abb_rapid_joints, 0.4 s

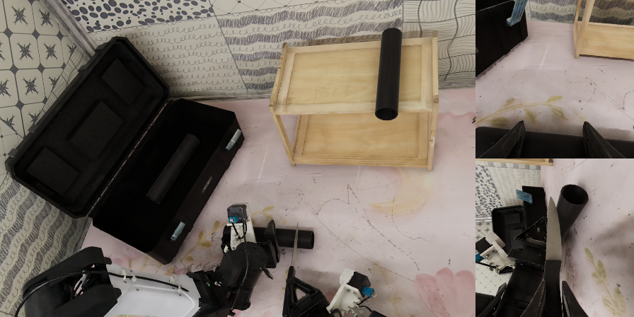R joints 63 102 12 76 21 94, 218 -18 67, 74 63 -25, -18 -17 -97, 18. L joints -51 105 37 32 -48 -30, 339 80 51, 91 4 -42, 7 -100 4, 61. Camera 0 -205 866, 50 36 -79, 19 -93 -30
T_ROB_R: MoveAbsJ [62.7,101.9,11.6,76.2,20.5,93.6], vmax, fine, tool0;
T_ROB_R: g_MoveTo 18.5;
T_ROB_L: MoveAbsJ [-50.8,104.9,37.3,31.7,-47.9,-29.8], vmax, fine, tool0;
T_ROB_L: g_MoveTo 60.7;

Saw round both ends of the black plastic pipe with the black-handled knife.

T_ROB_R: MoveAbsJ [58.5,108.0,18.9,73.7,20.7,94.4], vmax, fine, tool0;
T_ROB_R: g_MoveTo 0.0;
T_ROB_L: MoveAbsJ [-51.0,106.1,36.0,28.7,-44.1,-31.4], vmax, fine, tool0;
T_ROB_L: g_MoveTo 60.2;
